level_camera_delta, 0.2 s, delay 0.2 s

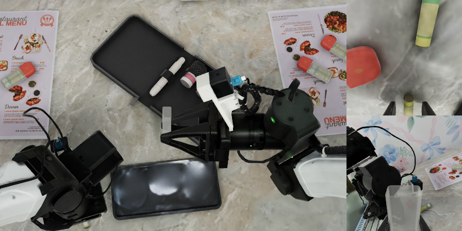R -2 672 233, -100 1 0, 0 44 90, 25. L -163 831 136, 0 100 -1, 96 0 29, 28. Camera 850, 0 93 36, 100 0 0

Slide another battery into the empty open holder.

R500500500500500500475 L499505500500500501500
